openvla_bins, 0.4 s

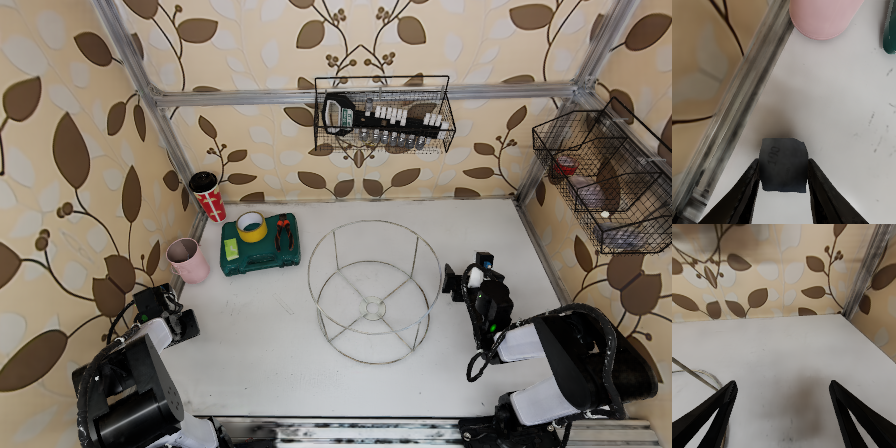R 345 119 890, 5 -58 81, 100 3 -4, 93. L -403 276 892, -17 26 95, 91 -33 25, 44. Camera 879, -4 -66 -75

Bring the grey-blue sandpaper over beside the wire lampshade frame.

128 128 128 128 128 128 255 166 138 108 130 114 116 0
